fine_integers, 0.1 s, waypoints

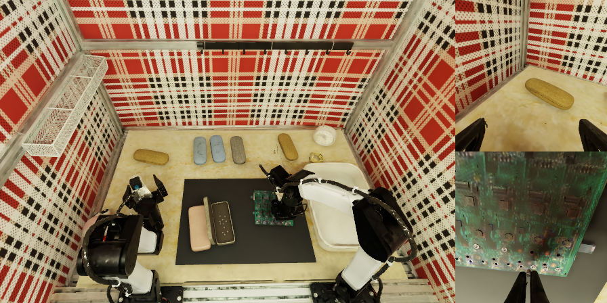R 250 -147 41, 0 0 -100, 7 -100 0, 3. L 349 369 137, 91 40 -7, 41 -91 8, 92. Camera -128 80 895, 64 -3 -77, -2 -100 1
24979,-14725,4064,-31377,-1166,69,344,34870,36867,13661,-20835,-5239,-19687,9200

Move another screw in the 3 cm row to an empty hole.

24344,-15942,4531,-31312,-1180,-81,0,34871,36868,13669,-20833,-5239,-19690,9200
